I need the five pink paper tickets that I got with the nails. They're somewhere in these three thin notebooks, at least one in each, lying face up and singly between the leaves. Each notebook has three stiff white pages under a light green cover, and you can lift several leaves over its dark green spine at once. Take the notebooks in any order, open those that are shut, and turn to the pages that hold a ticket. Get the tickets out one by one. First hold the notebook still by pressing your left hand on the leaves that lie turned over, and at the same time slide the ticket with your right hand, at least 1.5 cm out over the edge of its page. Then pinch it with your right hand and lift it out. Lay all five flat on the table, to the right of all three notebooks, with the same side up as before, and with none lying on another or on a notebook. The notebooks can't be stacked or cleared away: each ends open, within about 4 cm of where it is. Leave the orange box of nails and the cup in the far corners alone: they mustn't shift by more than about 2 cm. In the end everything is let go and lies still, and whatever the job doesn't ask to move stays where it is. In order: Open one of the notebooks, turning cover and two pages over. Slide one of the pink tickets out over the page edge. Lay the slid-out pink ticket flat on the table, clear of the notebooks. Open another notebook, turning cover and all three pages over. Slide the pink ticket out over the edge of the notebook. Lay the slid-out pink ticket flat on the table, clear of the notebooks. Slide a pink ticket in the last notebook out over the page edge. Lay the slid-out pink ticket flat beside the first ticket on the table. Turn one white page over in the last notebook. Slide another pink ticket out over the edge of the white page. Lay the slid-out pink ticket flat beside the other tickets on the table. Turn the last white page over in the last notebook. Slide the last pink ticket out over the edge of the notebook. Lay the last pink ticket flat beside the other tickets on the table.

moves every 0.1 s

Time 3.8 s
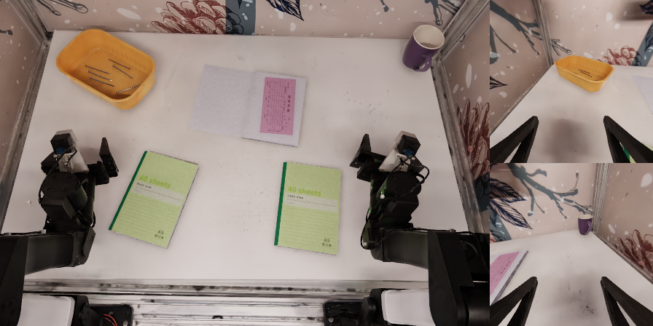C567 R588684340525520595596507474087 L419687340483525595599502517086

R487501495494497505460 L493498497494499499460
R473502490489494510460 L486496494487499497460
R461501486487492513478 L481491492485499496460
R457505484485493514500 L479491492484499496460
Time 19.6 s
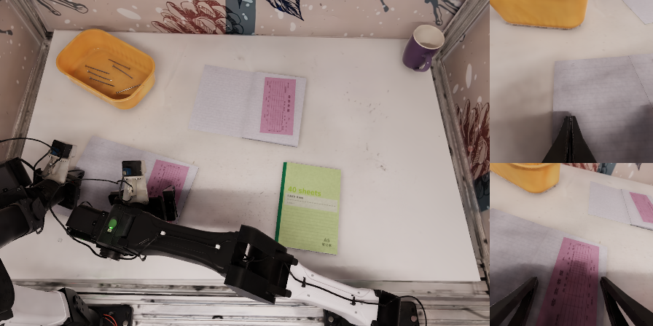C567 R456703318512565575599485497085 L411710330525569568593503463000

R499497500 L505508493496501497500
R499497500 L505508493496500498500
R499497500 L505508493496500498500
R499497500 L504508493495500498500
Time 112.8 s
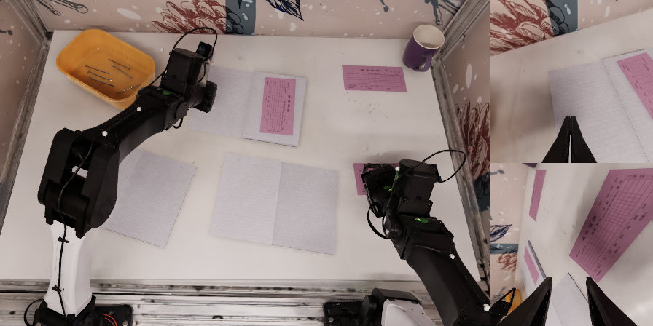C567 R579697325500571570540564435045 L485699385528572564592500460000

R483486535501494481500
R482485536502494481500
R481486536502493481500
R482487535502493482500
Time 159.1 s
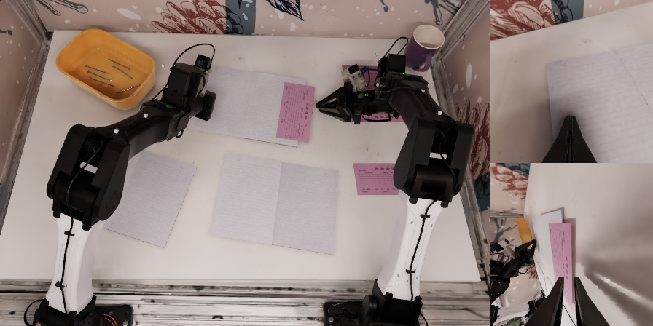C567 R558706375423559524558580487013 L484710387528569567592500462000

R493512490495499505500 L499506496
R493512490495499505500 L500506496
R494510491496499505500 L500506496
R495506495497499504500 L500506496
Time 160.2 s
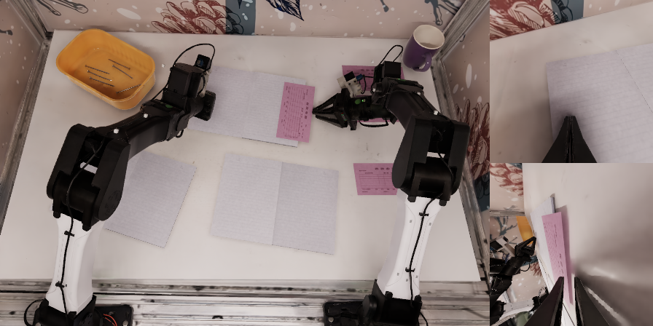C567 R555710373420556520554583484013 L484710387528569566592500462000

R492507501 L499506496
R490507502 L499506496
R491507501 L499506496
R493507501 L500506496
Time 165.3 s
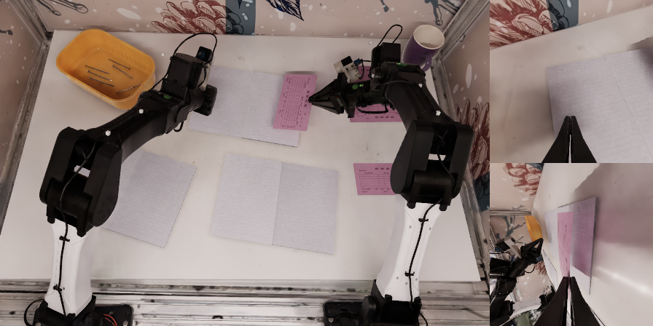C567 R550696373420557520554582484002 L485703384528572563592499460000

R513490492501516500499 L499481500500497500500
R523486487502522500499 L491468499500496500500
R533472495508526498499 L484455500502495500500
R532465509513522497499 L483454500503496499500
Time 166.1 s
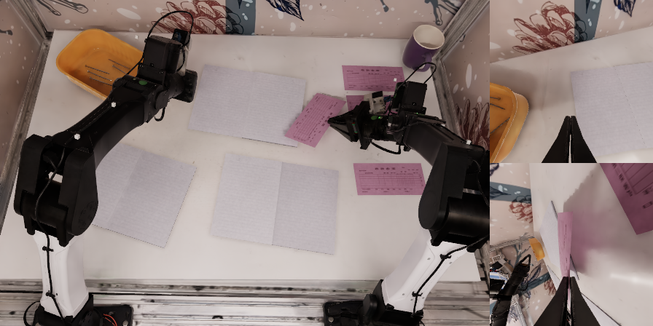C567 R563700360432558544542581459002 L472689385521572566595499470000

R539484499511525496499 L472486491500498500500
R543485493510528496499 L484490491
R546484494510530496499 L494491493
R548483496511530495499 L502491494501503500500
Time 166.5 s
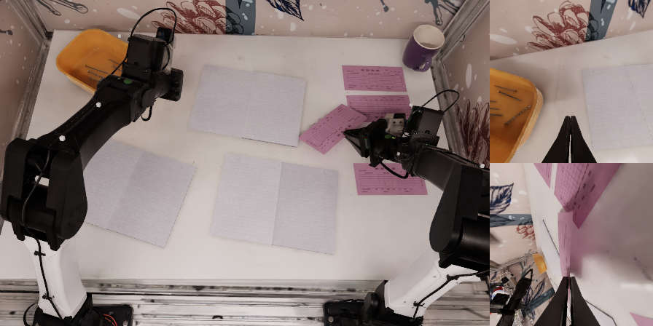C567 R573702353446559559531580449002 L465688384518572566597499474000

R548484495511531495499 L505492494501504500500
R549484494511531495499 L505492494501504500500
R549484493510531495499 L505492494501504500500
R550484493510531495499 L505492496501503500500
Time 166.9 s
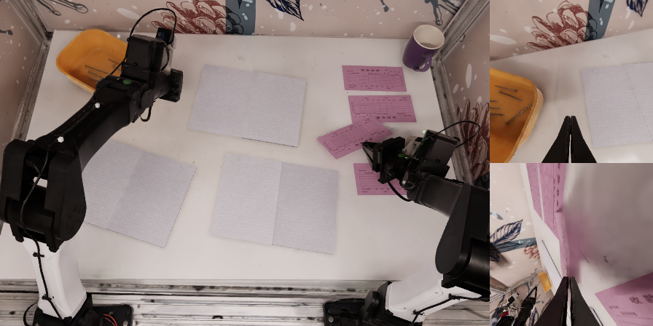C567 R585704346465559573517580443002 L465687384519572566596500473000

R549485493510530495499 L504494497
R539485497509523495499 L502498499
R534489499508524495499
R531494499507524495499 L500502499
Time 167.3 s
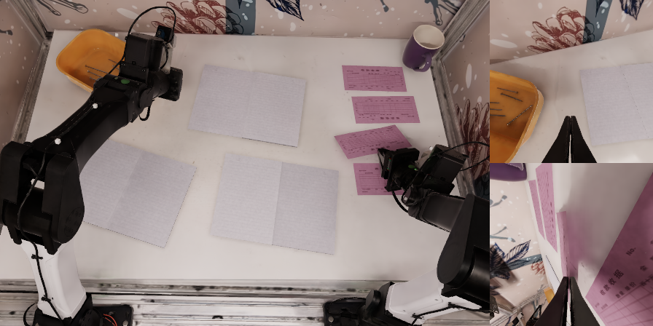C567 R593705343482557580506582443001 L466685383520572567596500472000

R526495498507522495499 L500502499
R521499500505521496499
R517503501503519496499
R513504501502516497499
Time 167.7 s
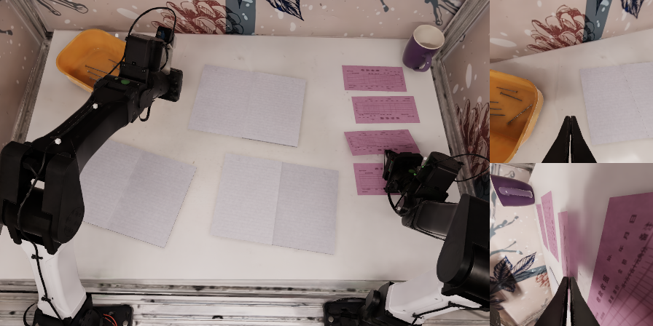C567 R597705343496554584499584446001 L466686383520572566596500472000

R511506500502512497499
R510508498501509498499
R509510497500508498499
R507511496499506499499
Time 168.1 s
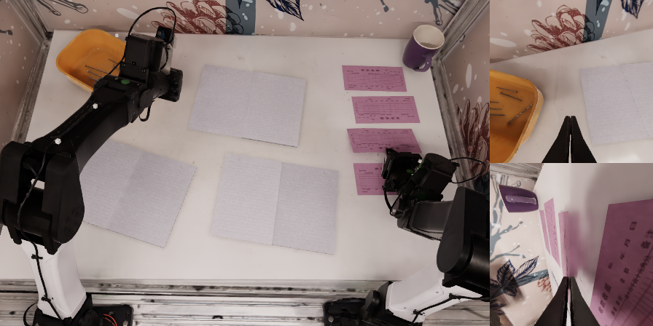C567 R599706344501551586498586449001 L466686383520572566596500472000

R506510494497506499499
R505509493497505499499
R504507490496505500515
R503505488496505500515
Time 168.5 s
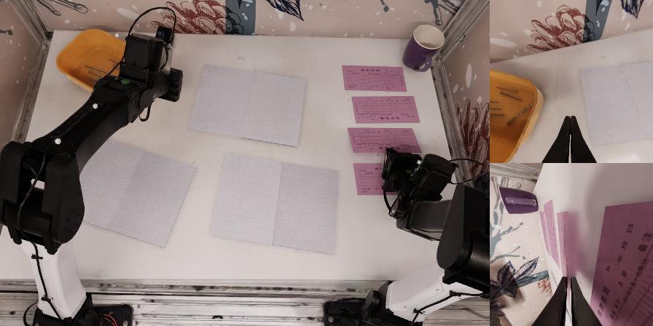C567 R599708343501553585497585447009 L466686383520572566596500472000

R503504489497505500512
R504496495500504498500
R505493498501504497500
R505493498501503497500
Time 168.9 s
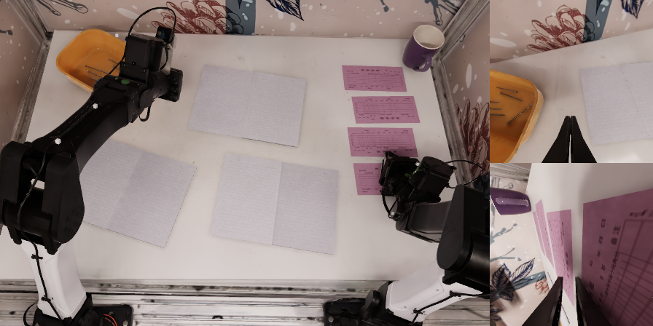C567 R598709342501555584496584445016 L466686383520572566596500472000

R505493498501503498500
R505493498502503498500
R504493499502503498500
R504493501502502498500
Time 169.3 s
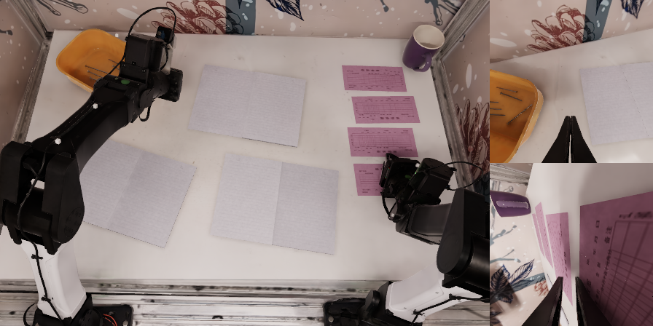C567 R599709340504556583495583445016 L466686383520572566596500472000

R503493503502501498500
R501494503
R500496503
R500497503
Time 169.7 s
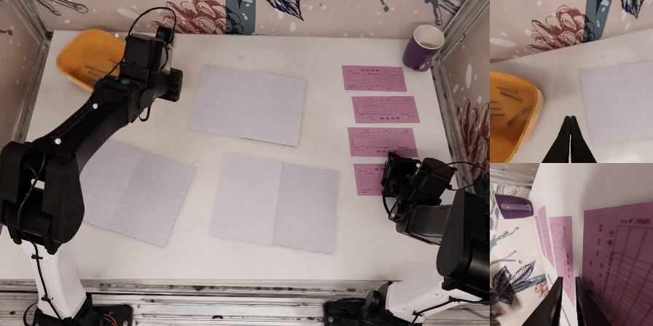C567 R600708341505555583495584445016 L466686383520572566596500472000

R499498503
R499498503
R499498503
R500498503
R500498502
R501498502
R501498502
R500498502
R500498502
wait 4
R500500495
R500500490
R500490486
R499481482
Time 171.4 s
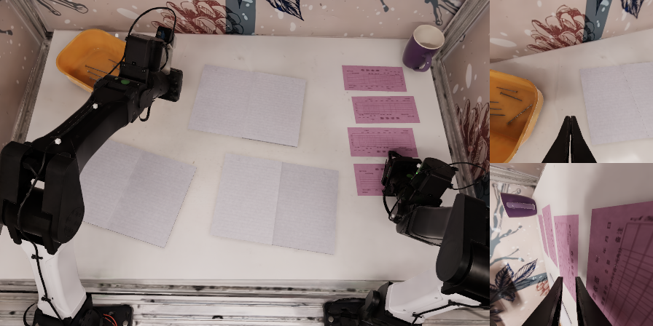C567 R599705340505552585497585448016 L466686383520572566596500472000

R499475484498492500500
R498479486495485500500
R487489494491478501530
R475492503490473501530
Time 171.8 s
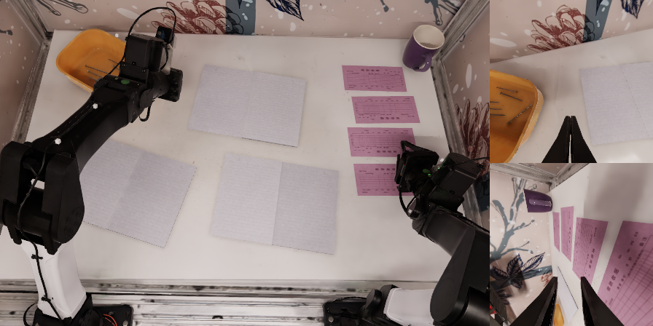C567 R601693340497550586506586450038 L466686383520572566596500472000

R462499509490471501516
R456506512490471500500
R452514513489470501500
R454519513488471501500
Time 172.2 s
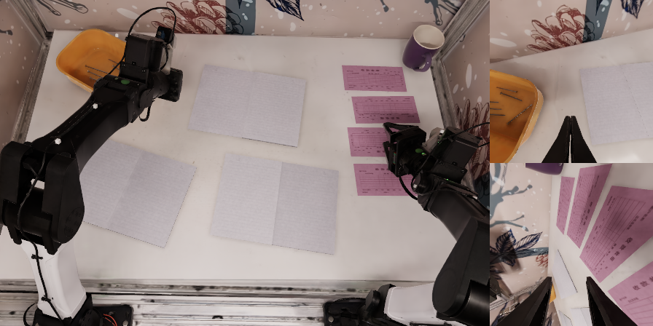C567 R590690348475554580523584451046 L466686383520572566596500472000

R457517513490472500500
R458513514491472500500
R458513513491472500500
R458513513491472500500
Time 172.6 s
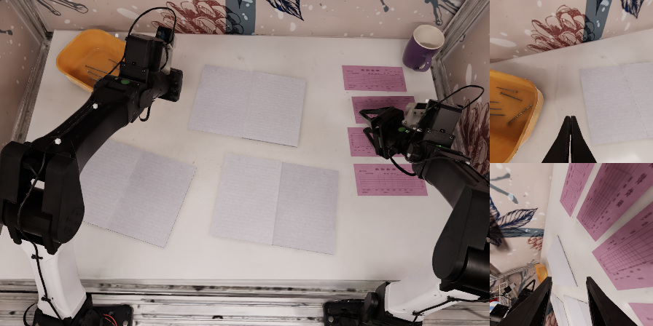C567 R578690358456558568539581456046 L466686383520572566596500472000

R458513511491472500500
R458514509490472500500
R459514508490472500500
R459515507489472499500
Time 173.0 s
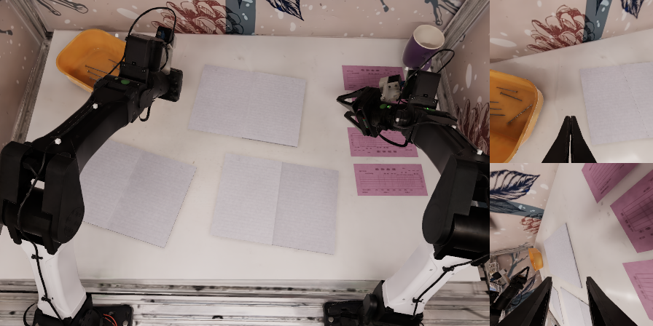C567 R566690367442561553553578467046 L466686383520572566596500472000

R470515497489480500500
R473517493489481501500
R476519491488483501500
R477518497489483501500
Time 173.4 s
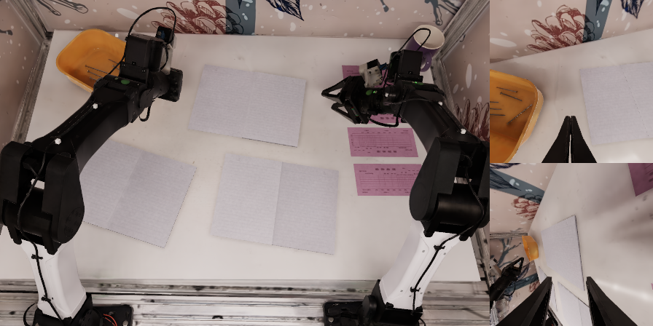C567 R559692372435565540561576476046 L466686383520572566596500472000

R480517492490487502500
R483519486489488502500
R487520484490490502500
R488520488491491502500
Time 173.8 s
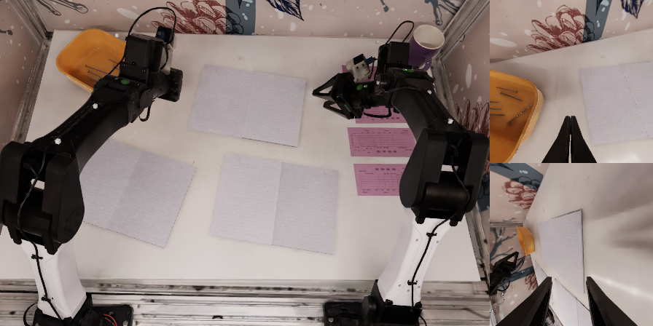C567 R555694373432567532564574481046 L466686383520572566596500472000

R488520487491491503500
R489518488491492503500
R489517489491492503500
R490516488491492503500
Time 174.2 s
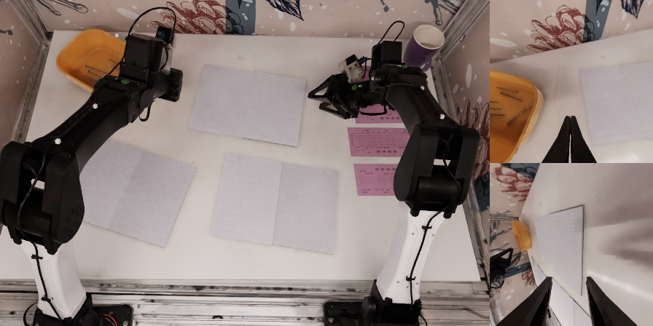C567 R553697374431568526566573484046 L466686383520572566596500472000

R490516487491493503500
R491514486491495503500
R493512485491497503500
R494510487492498503500
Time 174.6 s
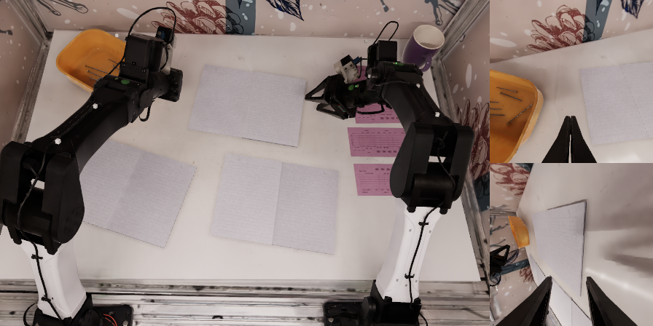C567 R551698373430568522567573486046 L466686383520572566596500472000

R495509488493498503500
R496509489493499503500
R496509489492499503500
R496509490493499503500
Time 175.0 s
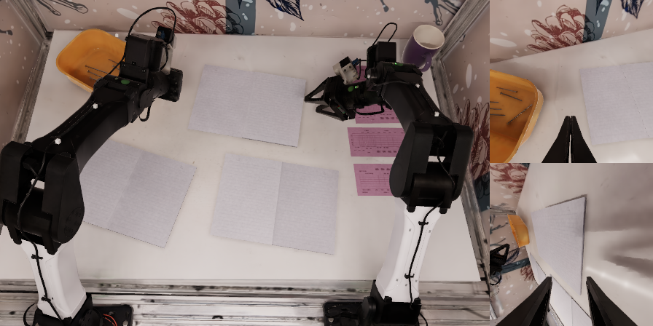C567 R551699372429568520566573485046 L466686383520572566596500472000

R497507492495499502500
R498503495497499502500
R499499498
hold
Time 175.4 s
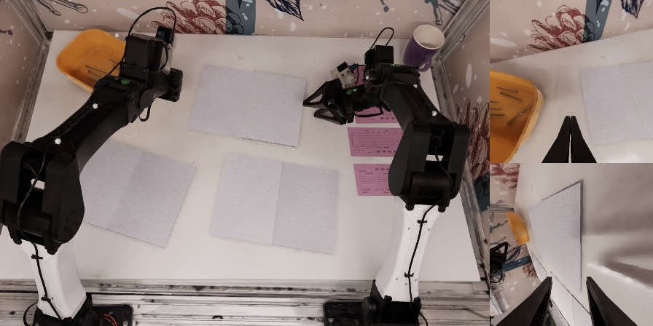C567 R550701370428567517565574482046 L466686383520572566596500472000

hold
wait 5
R497507501
R494511502
R492514502500501499500
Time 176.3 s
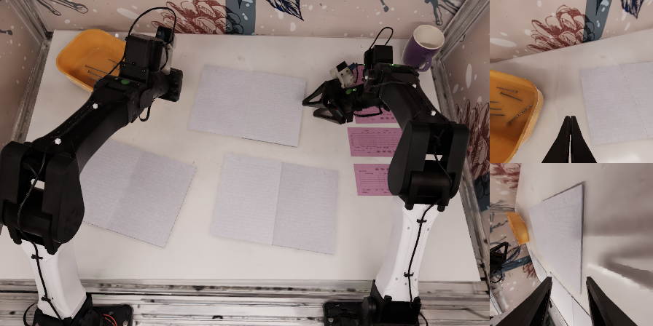C567 R550701371428567517565574483046 L466686383520572566596500472000

R491516501
R493516499
R497514499
R497512499498502499500
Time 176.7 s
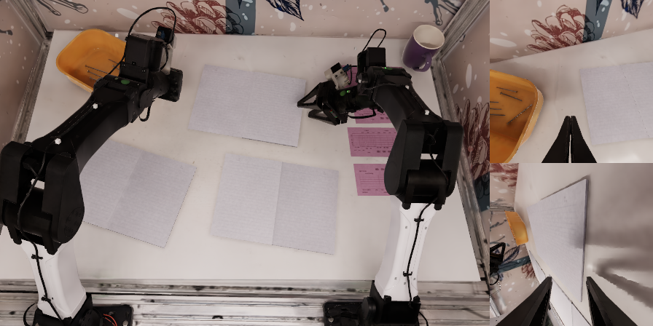C567 R547703372427567517565575485046 L466686383520572566596500472000

R495511499
R493511499
R492512498498502499500
R495512498498502499500
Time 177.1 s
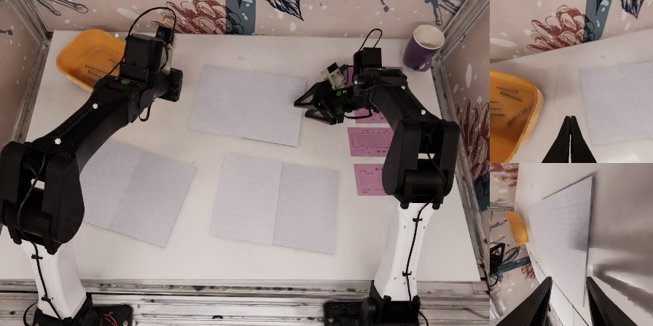C567 R545704372427566517565575485046 L466686383520572566596500472000

R499510498498502499500
R501508499498502499500
R501507498498502499500
R502507498498502499500
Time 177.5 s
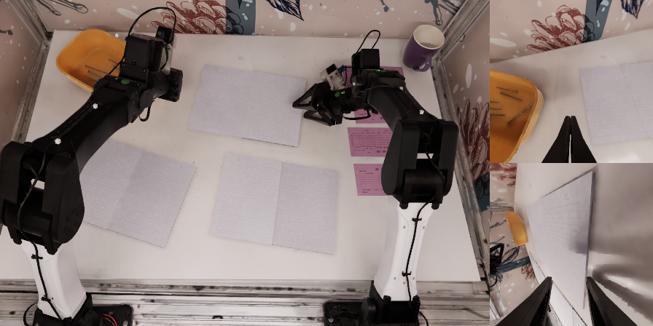C567 R544705372427566517564575485046 L466686383520572566596500472000

R502507498498502499500
R501506498498502499500
R501505499
R501503500
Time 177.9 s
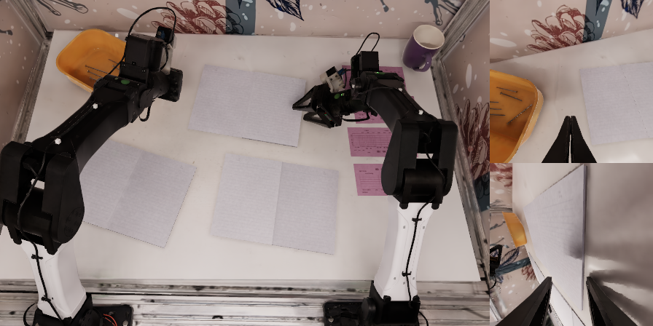C567 R545706371427567517564575482046 L466686383520572566596500472000

hold
hold
hold
hold
